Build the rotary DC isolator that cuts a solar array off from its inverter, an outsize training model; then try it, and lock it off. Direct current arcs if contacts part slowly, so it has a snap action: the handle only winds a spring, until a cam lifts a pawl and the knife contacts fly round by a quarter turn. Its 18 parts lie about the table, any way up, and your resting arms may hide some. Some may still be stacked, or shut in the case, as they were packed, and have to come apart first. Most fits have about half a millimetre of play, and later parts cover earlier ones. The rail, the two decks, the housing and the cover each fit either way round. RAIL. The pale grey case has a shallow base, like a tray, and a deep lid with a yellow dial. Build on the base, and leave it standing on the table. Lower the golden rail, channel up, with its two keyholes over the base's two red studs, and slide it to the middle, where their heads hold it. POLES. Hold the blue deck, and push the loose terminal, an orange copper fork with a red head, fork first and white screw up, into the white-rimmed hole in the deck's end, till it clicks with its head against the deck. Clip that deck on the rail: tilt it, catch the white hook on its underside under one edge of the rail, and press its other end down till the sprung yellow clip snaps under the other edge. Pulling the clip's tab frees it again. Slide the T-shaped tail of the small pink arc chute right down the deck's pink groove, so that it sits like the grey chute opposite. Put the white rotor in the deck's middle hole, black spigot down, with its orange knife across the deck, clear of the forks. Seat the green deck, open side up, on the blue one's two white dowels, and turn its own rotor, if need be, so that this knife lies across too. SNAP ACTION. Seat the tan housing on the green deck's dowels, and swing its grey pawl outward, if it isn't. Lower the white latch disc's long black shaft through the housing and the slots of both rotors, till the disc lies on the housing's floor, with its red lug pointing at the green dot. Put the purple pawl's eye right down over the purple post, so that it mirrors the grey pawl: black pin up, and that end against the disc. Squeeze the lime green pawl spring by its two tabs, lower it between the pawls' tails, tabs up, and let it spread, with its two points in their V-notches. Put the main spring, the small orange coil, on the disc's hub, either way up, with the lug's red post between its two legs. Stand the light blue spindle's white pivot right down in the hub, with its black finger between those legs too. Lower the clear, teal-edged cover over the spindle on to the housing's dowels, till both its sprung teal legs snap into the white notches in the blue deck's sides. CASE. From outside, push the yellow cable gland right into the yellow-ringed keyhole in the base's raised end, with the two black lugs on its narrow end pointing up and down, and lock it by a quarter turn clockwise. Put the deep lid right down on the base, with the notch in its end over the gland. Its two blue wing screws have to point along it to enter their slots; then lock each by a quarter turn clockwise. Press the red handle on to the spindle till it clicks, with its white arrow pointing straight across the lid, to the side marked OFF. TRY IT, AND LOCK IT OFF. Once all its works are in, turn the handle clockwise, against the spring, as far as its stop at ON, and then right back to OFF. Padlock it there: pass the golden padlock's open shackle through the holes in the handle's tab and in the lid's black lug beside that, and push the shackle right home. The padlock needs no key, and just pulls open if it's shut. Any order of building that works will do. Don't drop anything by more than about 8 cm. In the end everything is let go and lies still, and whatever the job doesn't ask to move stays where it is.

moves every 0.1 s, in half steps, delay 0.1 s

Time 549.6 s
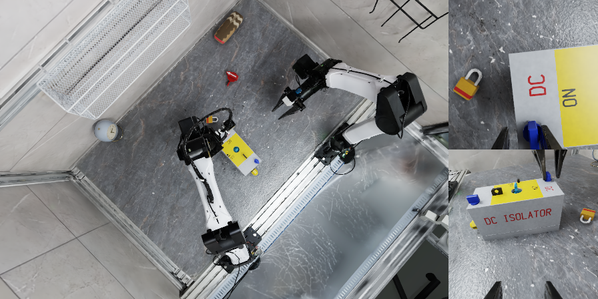C585 R550702301427536442440509580037 L494705279532590528560503420028

R510502488497498506500
R497496500
R497494503 L500500500497492497500
R497494503 L500500500497492497500
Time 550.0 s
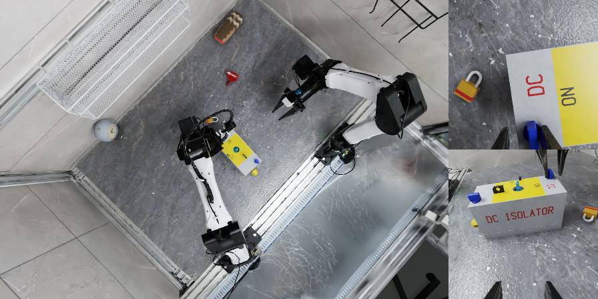C585 R551703300428535441440510579037 L494705279532590528558504419028

R497494503 L500500500497492497500
R497494503 L500500500497492497500
R497494503 L500500500499494499500
R497494503
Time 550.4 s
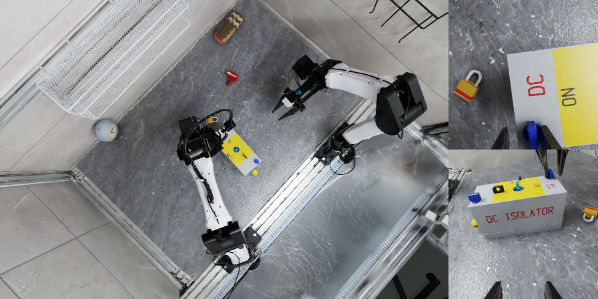C585 R551703300428535441440510579037 L494705279532590528559503420028

R497494503
R497494503
R497496503
R487508524501510480500 L497482489499500499500
